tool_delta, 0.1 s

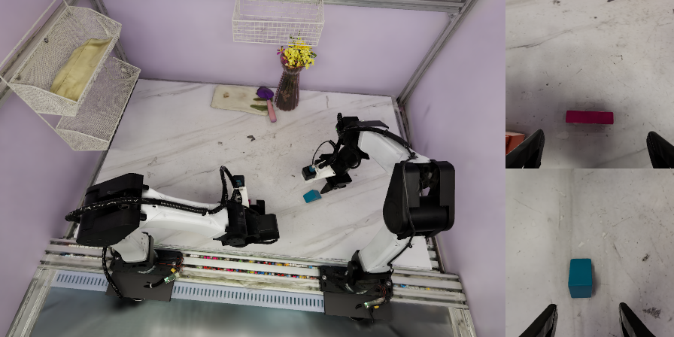R 224 754 381, -37 92 -12, -33 -1 94, 55. L -20 753 312, 1 67 74, 100 -4 2, 84. Camera 832, 1 87 50, 100 -2 0

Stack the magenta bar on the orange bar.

R502496500502502501499 L499494503503504504501
